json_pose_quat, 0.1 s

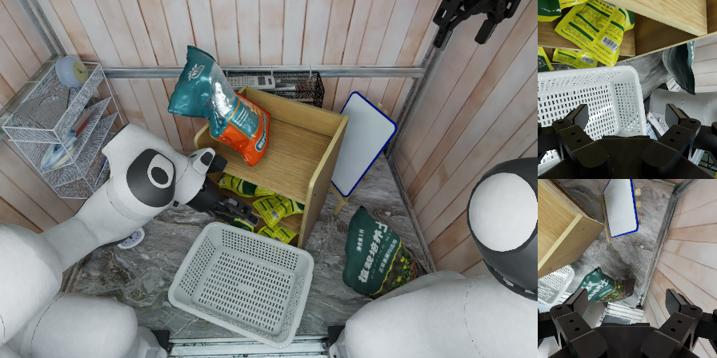R 408 -417 635, 0 0 -100, 26 -97 0, 85. L 239 6 289, -9 -63 -77, -42 -68 61, 85. Camera -120 -48 890, 63 -2 -78, -2 -100 0
{"right": {"position": [0.408, -0.417, 0.635], "rotation": [0.002, 0.991, 0.130, -0.002], "gripper": 0.085}, "left": {"position": [0.239, 0.006, 0.289], "rotation": [0.339, 0.915, -0.215, 0.032], "gripper": 0.085}}

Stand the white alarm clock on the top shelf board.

{"right": {"position": [0.408, -0.417, 0.636]}, "left": {"position": [0.246, 0.041, 0.283], "rotation": [0.311, 0.921, -0.234, 0.023]}}
